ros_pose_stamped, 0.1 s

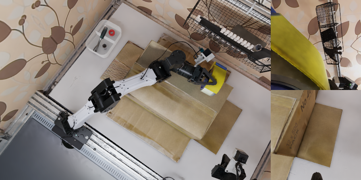R 264 -332 227, 68 17 -71, 24 -97 0, 0. L 487 -130 279, 9 -100 2, -21 0 98, 30. Camera 157 21 1065, 17 12 -98, 54 -84 -1
right_pose: {position: {x: 0.2636, y: -0.3316, z: 0.2269}, orientation: {x: -0.918, y: -0.111, z: -0.377, w: 0.047}}
right_gripper: {position: 0.0000}
left_pose: {position: {x: 0.4871, y: -0.1304, z: 0.2789}, orientation: {x: 0.700, y: -0.044, z: 0.107, w: 0.705}}
left_gripper: {position: 0.0304}

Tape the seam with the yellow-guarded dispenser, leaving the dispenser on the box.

right_pose: {position: {x: 0.2637, y: -0.3317, z: 0.2269}, orientation: {x: -0.918, y: -0.111, z: -0.377, w: 0.048}}
left_pose: {position: {x: 0.4851, y: -0.1307, z: 0.2625}, orientation: {x: 0.699, y: -0.048, z: 0.104, w: 0.706}}
left_gripper: {position: 0.0000}
